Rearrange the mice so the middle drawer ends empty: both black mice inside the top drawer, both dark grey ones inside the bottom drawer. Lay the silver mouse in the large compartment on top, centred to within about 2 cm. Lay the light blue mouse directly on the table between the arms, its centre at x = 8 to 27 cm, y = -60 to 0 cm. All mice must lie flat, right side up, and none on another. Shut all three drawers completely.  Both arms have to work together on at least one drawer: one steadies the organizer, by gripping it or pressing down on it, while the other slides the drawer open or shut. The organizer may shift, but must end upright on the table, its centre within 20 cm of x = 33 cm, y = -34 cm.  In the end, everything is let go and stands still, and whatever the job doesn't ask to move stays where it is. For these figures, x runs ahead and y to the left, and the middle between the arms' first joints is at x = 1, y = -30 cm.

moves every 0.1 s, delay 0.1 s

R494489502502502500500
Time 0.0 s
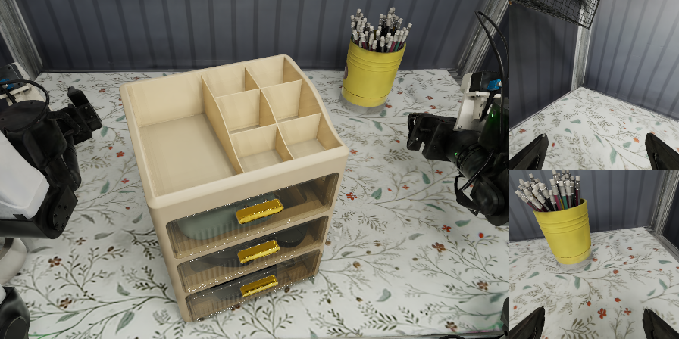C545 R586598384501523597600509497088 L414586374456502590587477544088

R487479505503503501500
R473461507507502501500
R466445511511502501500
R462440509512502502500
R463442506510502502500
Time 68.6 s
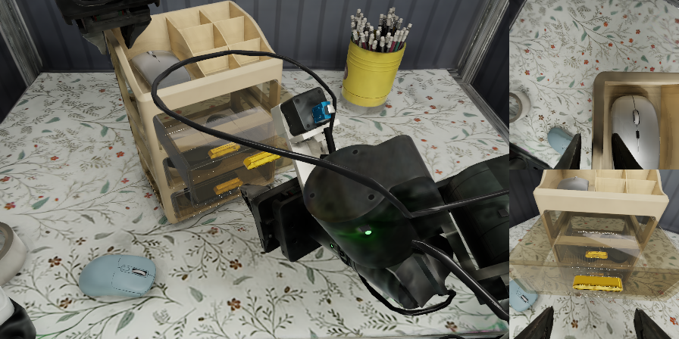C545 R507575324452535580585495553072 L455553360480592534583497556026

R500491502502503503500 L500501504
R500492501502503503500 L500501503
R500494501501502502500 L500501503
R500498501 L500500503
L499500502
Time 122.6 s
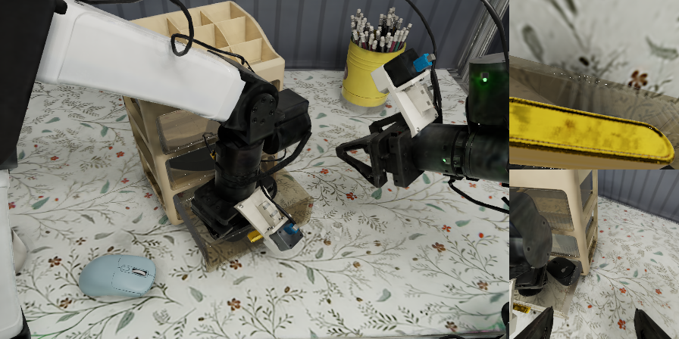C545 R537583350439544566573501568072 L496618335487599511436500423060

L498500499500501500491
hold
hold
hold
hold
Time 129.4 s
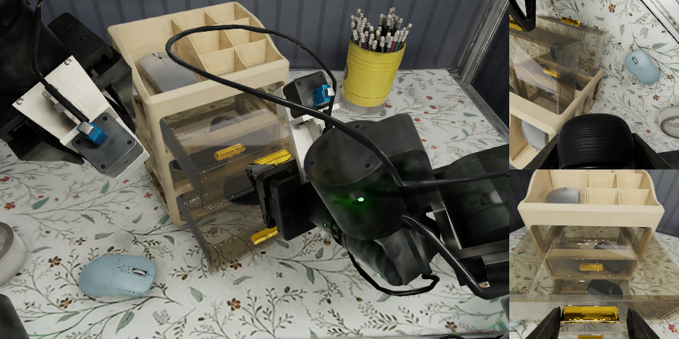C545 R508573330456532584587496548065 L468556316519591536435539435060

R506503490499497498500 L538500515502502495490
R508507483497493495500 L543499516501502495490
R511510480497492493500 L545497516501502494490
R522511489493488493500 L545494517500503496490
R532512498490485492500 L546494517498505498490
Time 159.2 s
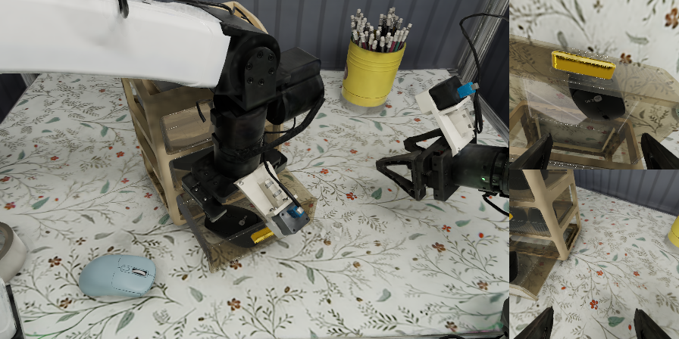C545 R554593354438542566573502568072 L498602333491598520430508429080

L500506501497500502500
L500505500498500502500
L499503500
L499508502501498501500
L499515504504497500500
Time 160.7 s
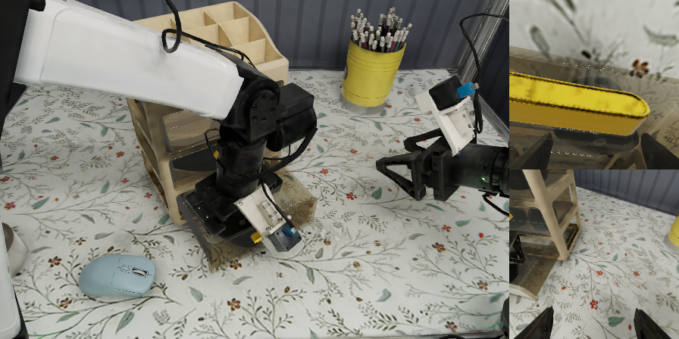C545 R554593354438542566573502568072 L496615336487597518429504429079

L511504505500500500500
L510502502499499498500
L508502497496499497500
L506503493495498497500
L505504492494497497493
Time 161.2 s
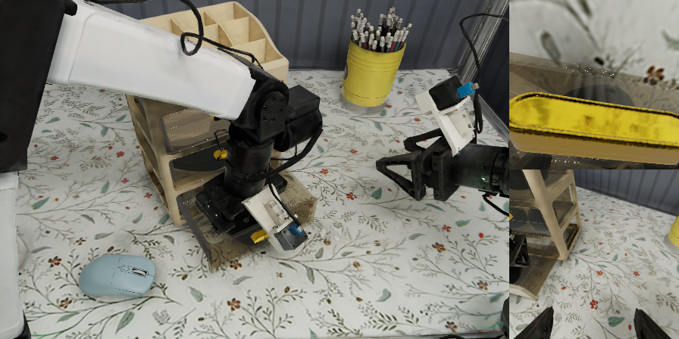C545 R554593354438542566573502568072 L499617337488598516429503429076

L502504492493496498493
L501503494495496498494
L500502496497497499500
L500502497498498500500
L500502497
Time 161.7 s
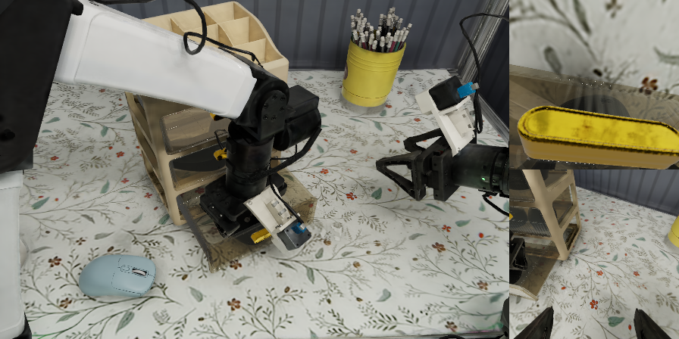C545 R554593354438542566574502568072 L500617336490599511430501428067

L500502498
L500501498
hold
hold
L500500499500499500495
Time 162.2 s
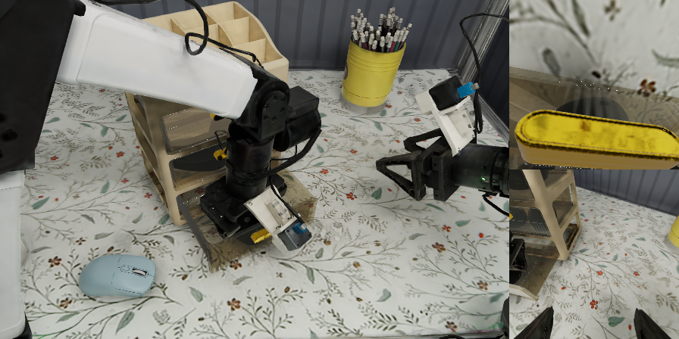C545 R554593354438542566574502568072 L500618335490599510431500428067

L500500499500499500495
hold
hold
hold
hold
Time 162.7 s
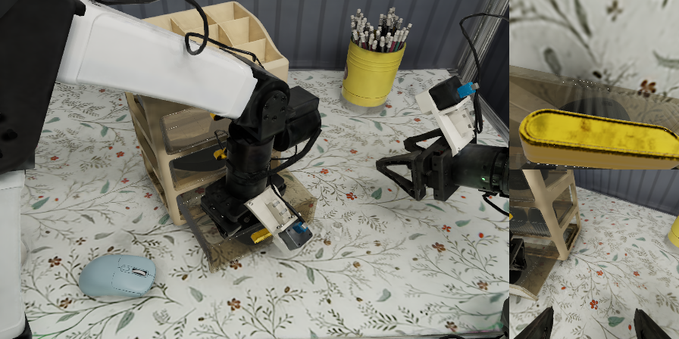C545 R554593354438542566574502568072 L500618335490599509432500427065

hold
L500501500500501500487
L500501500500501500487
L500500500500500500488
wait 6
L499500501500507501490
L498500502500513502490
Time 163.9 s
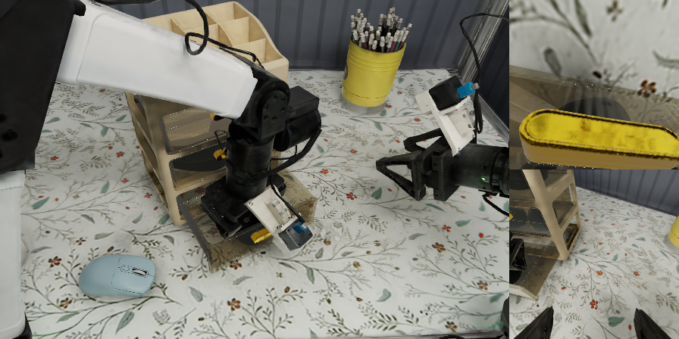C545 R554593354438542566574502568072 L500618335490599509432500427064

L498499502500516502490
L498499501500518502490
L498499501501516502490
L497499501501514502490
L497499502501509501490
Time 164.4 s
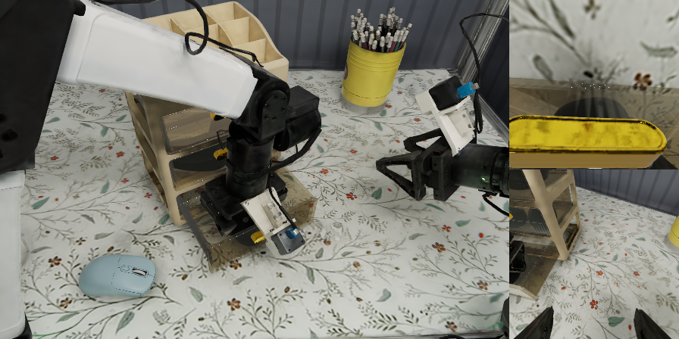C545 R554593354438542566574502568072 L500618335490599510421499438064

L497499502501505501490
L497499501501503501514
L497499501501502501506
L497499501501500501500
L497499501502498501500
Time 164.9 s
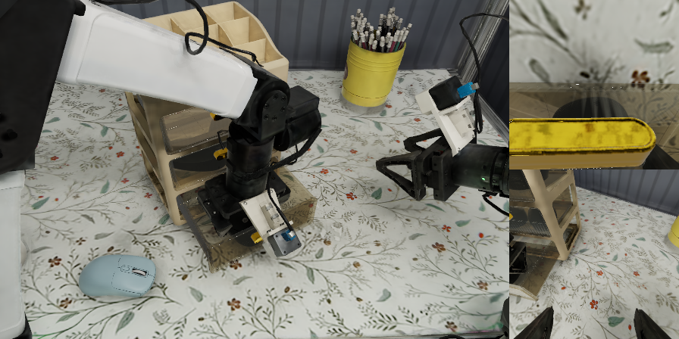C545 R554593354438542566574502568072 L500618335491599510418498442071

L498499500501493500500
L499499499501488499500
L499500499501485499500
L500500498501483499500
L499500498500484499500
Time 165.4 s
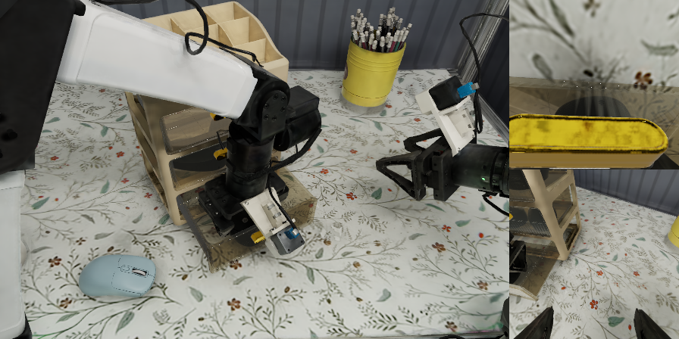C545 R554593354438542566574502568072 L500618335490599511423499436070

L499500498500486499500
L499500498500490499500
L500500498500494499500
L499500498499496499500
L499500498499497499500
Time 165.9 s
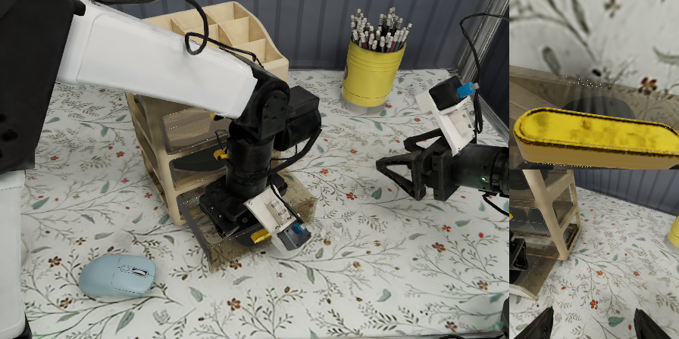C545 R554593354438542566574502568072 L500618336490599510430500428070

L500500498499497499492
L500500498499497499492
hold
hold
hold
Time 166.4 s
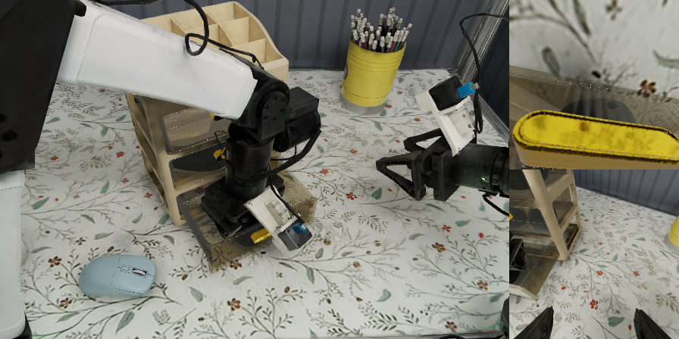C545 R554593354438542566574502568072 L500618335489599509432500426062

hold
L500499500500500500488
L500499500500501500488
L500499500500501500490
L500499500500501500490
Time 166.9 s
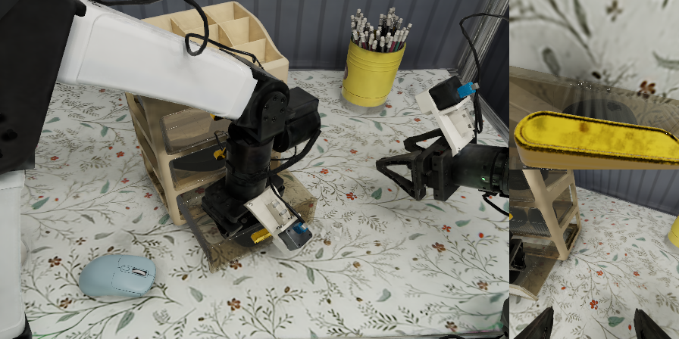C545 R554593354438542566574502568072 L500618335490599509433500426060

L500499500500500500491
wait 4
L501491504502508498490
L501484508503515496490
L501477509503518495490
L500474509503517494490
R502497501499503499500 L499479503500515494490
R503493503499505499500 L498483498498513495490
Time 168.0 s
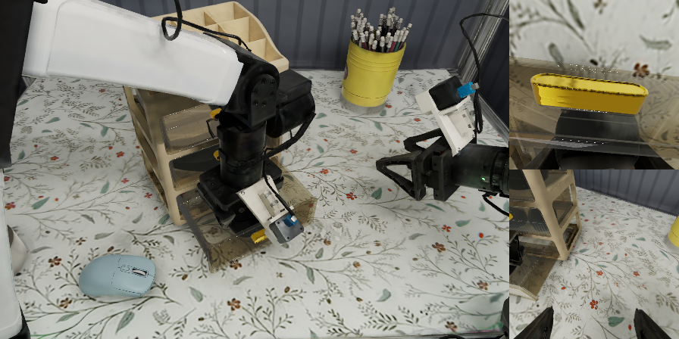C545 R554593354438542566574502568072 L499612336496599512423504436060

R499487503498509499500 L501484495498512492490
R492481501497511499500 L504483494499512488490
R481476498498510499500 L503483492499511488490
R478476497497509498500 L504483493499510488490
R476477497497509498500 L506485494499509489490
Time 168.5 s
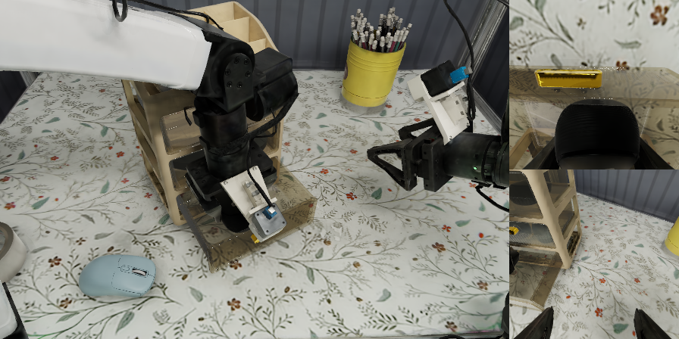C545 R550587353441542569576500565072 L498606333506599509417509445060

R488485501497510498500 L507491495499507491490
R490485502498510498500 L503492493499506493490
R488483501498510498500 L500491492499504494490
R479474498500508499500 L497489490499504494490
R483474500501508499500 L498489492499503495490
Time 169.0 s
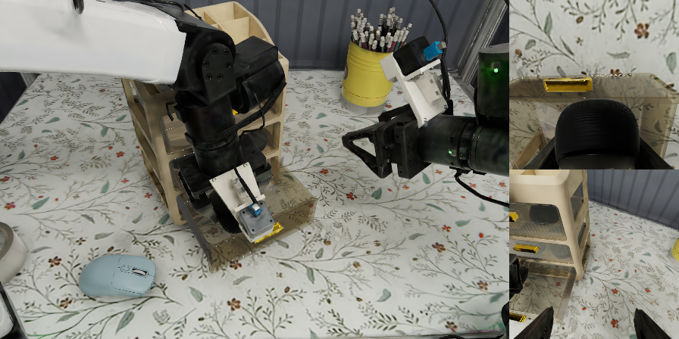C545 R537577350443543570577499563072 L497602330516599505414516451060

R477470502504513502500 L486481489502499498490
R468467503505516504500 L475474486505495501490
R461473500506515505500 L470466486507493501490
R466478504507516507500 L471461489509492500490
R471485505508516507500 L473463493508491501490
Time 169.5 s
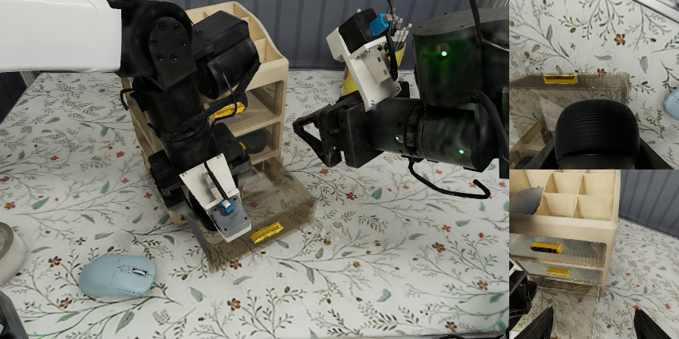C545 R520570346445542572579498561072 L490591324520598510416522450060

R480483505508514508500 L479474496506492502490
R476483504508512508500 L479474497506491502490
R472485502507510508500 L480469498507490501490
R463488499507508507500 L478461499509489499490
R471489499506507506500 L482466500508491499490
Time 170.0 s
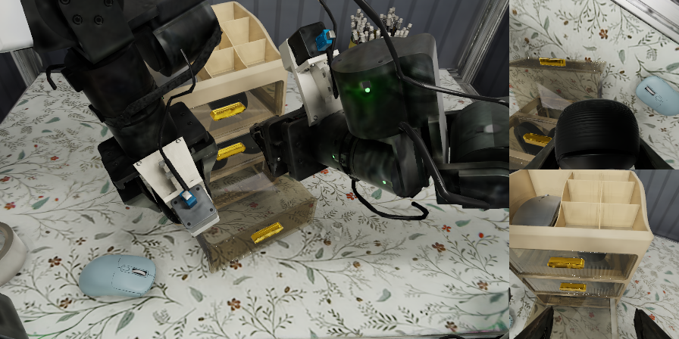C545 R507571344450537579584496554072 L481580319518597517421524444060

R478489507505506506500 L481466499508490499490
R482488513504505506500 L480466497507490499490
R479490517504503506500 L479462497507489497490
R481498521502502503500 L478459497508488496490
R485504525502502500500 L477460497508488496490
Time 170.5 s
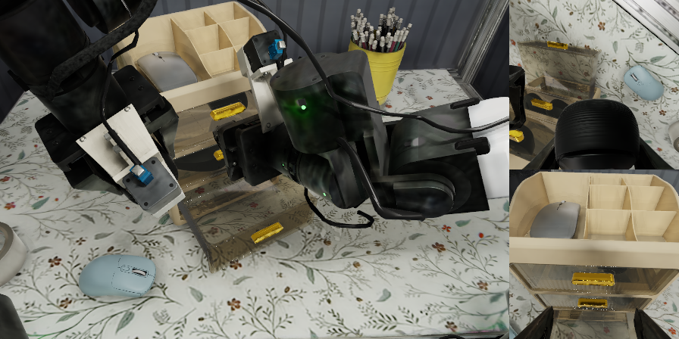C545 R497572346451533581585497552072 L474567315519595525427530439060

R488501523 L482468501507490497490
R488498518501500500500 L487475504506491498490
R491493510 L493485507505494499490
R493491506 L498491509504495499490
R496493503 L500493510504496499490
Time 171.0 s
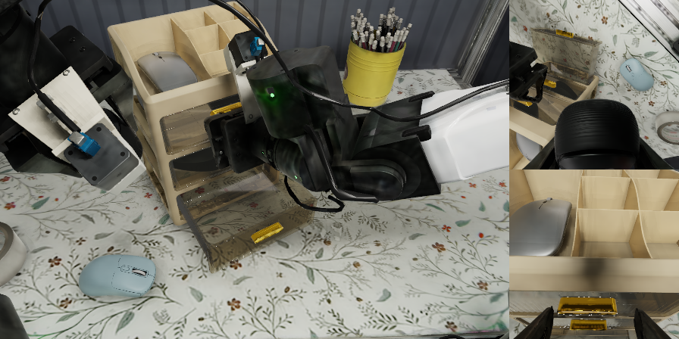C545 R494575353454534582586496551072 L468558313520593530433535435060

R497495502 L502493510504497499490
R497495502502500501486 L503493510505497499490
R497495502502500501486 L503493510505497498490
R497495502502501501493 L503494510504498498490
R498497501 L504495508503499498490
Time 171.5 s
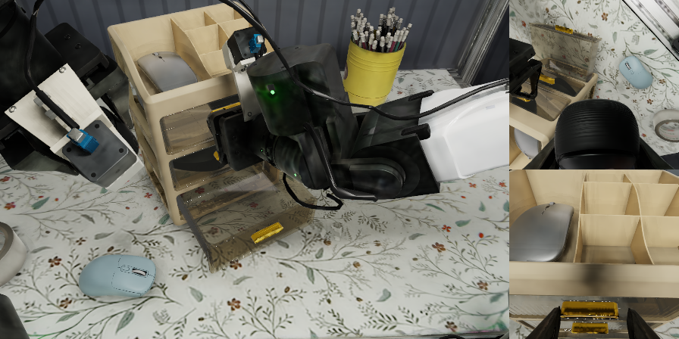C545 R493574353453533582586496551058 L467557313519593531434536433060

R499498501 L504496507503499499490
R502499501 L504498504
R502499501500501500487 L503500502
R502500501500501500487
R502500501500501499493
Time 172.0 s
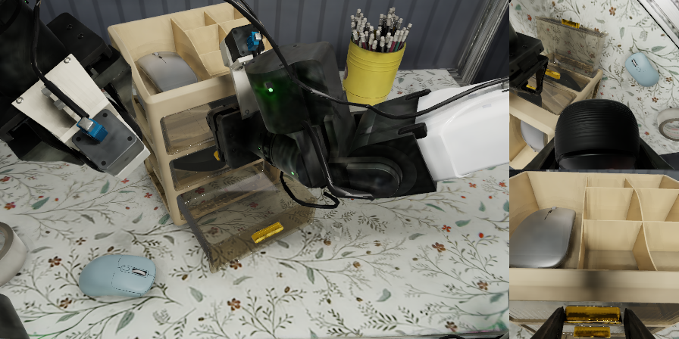C545 R492573353452532582586497551051 L467556316519592535436538433060

R502500501
R502500501
R502500501
R502500501500501499506
R502500501
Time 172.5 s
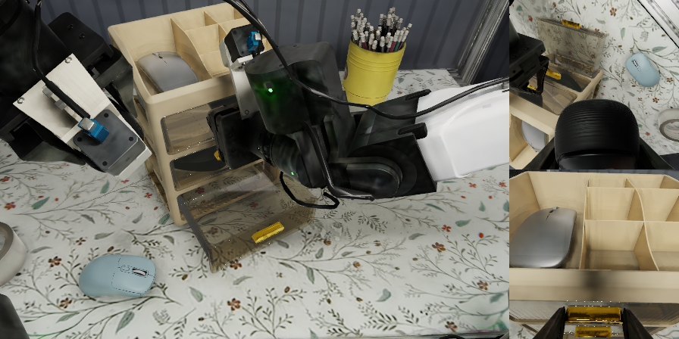C545 R492573353452532582586497552050 L468556315519592535436539433060

R512503490499503499500
R523507480499505498500
R525507480499505497500
R530507474499505497500
R533508471500505497500
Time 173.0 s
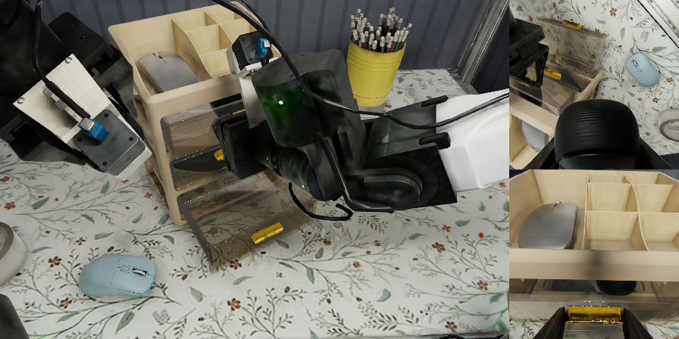C545 R495574348453533582586497551050 L468556315519592535436539434060

R531508475500506497500
R532507472501505498500
R532507471501505498500
R530507476501505498500
R527506480501504498500
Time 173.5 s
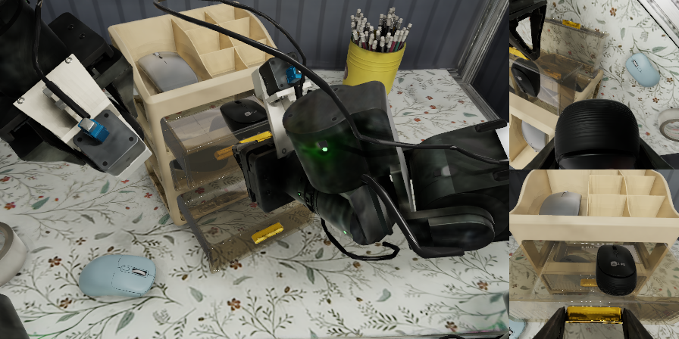C545 R503574336453533582586497551050 L468556315519592535436539434060

R523505482501504498500
R521504484501503498500
R519503486502503499500
R515503493502502499500
R512503497
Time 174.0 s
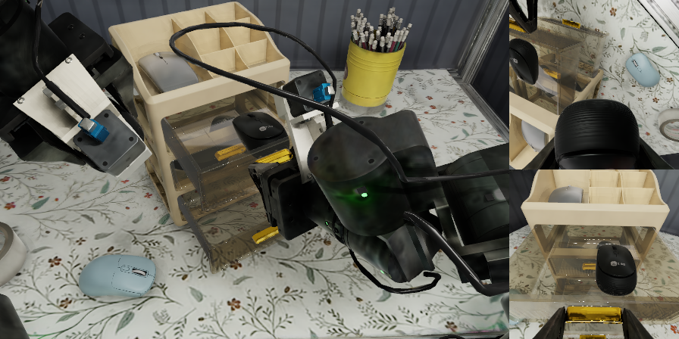C545 R507574329453533582586497551050 L468556315519592535436539434060

R510500499501503499523 L513502507501501499490
R509497500501503500523 L526503514502501497490
R507497500501503500513 L529502516502500497490
R507502491499498498500 L534502519503499497490
R509507484498494495500 L538502520503499498490
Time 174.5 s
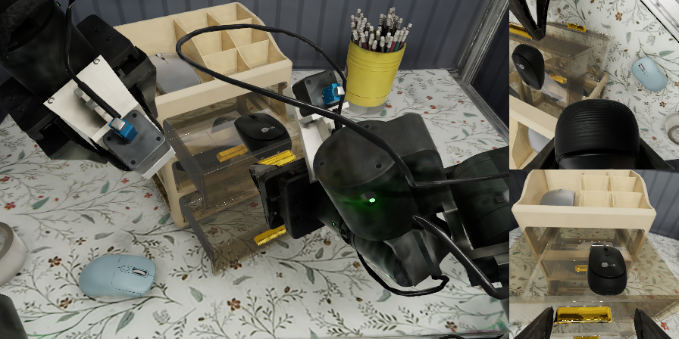C545 R510573329457532584588494547072 L474558318520592534435538435060

R511511480497492493500 L539499519503499497490
R523512490494489492500 L540497521501499500490
R534514500491486491500 L541498522499499503490
R530516501491486492500 L531498517499499504490
R527513501491483493500 L524500514498499505490
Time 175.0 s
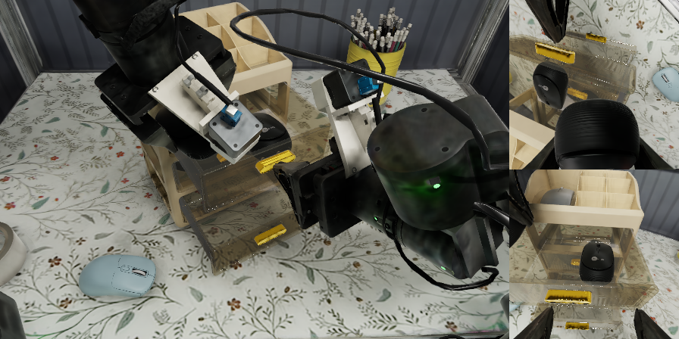C545 R516570328453534581585493552072 L488560324518593532433535435060

R521512499490479492500 L518497511498499505490
R520512501490479493500 L517494511499499504490
R519510503492480495500 L512495507499499503490
R513507504494480498500 L505495503
R513506508495481499500 L502491502500500501490
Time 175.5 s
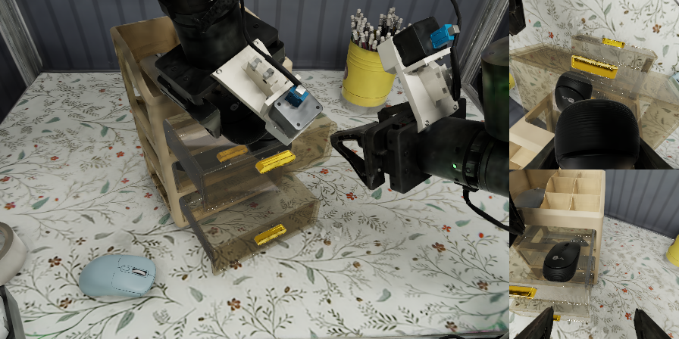C545 R533567337449540576582496557072 L499560330514595530431531434060

R503504501496482501500 L501492501
R502501499497481502500 L499496500
R503499501498480503500 L498500499
R514497510499484504500 L498500499
R505498505500483504500
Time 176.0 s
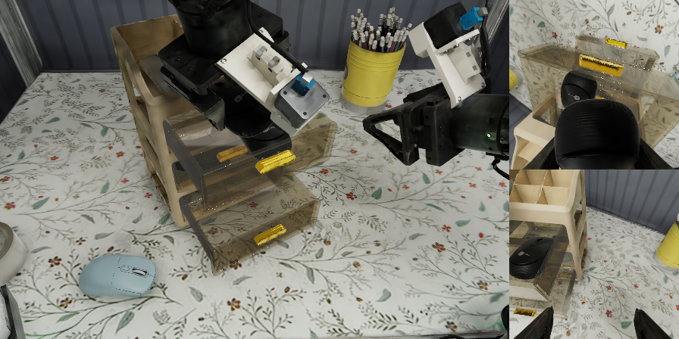C545 R545568347448543574581496559072 L500558331514594530432531434060

R497500500500481504500
R494498498500481505500
R498496501501485505500
R498495501501487505500
R494495498501487505500
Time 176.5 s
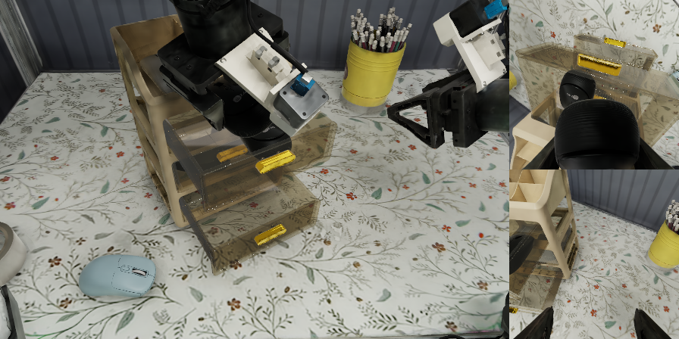C545 R552569353445544571578498562072 L500558331513595530431530434060

R493495497501489504500
R493495496501490504500
R494497496500492504500
R495498497500493504500
R496499497499494504500
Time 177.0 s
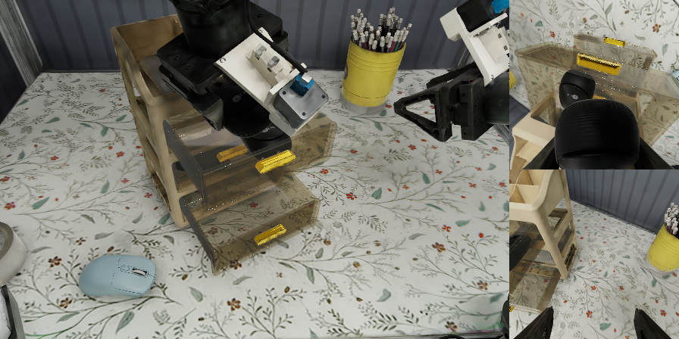C545 R555568356442544569576498565072 L500558331513595530431530434060

R495498497499494504500
R493497495500494504500
R491498493500493504500
R490499492500493504500
R490499493499493504500
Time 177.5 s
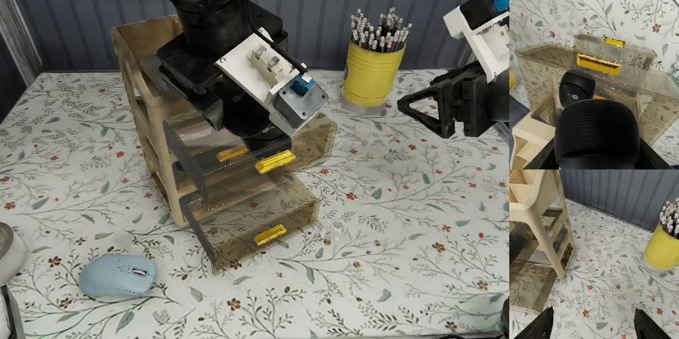C545 R556568357443544570577498564072 L500558331513595530431530434060

R490499493499493504500
R490499493499493504500
R491499493500494504500
R493500494499495503500
R495501496499497502500
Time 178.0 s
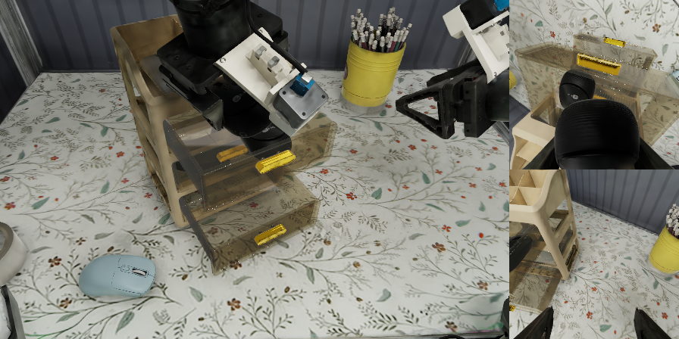C545 R554568356440543567574500567072 L500558331513595530431530434060

R498503498
R499502499
R500503499
R501503500
R501503500
